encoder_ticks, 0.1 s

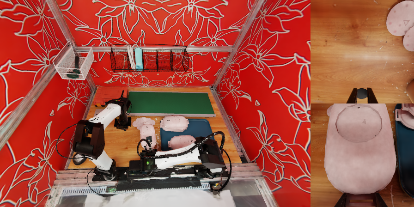R joints 92 114 82 -56 44 88, 108 73 85, 69 5 -73, 6 -100 -1, 37. L joints -14 92 66 -65 0 -17, 260 237 82, -3 0 -100, 5 -100 -1, 16. Camera -150 61 856, 63 -4 -78, -3 -100 2
3091,3340,2978,1411,2547,3049,37,1887,3100,2794,1305,2049,1860,16

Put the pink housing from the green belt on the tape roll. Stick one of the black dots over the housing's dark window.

3109,3349,2953,1424,2570,3073,24,1846,3024,2774,1278,2048,1795,11
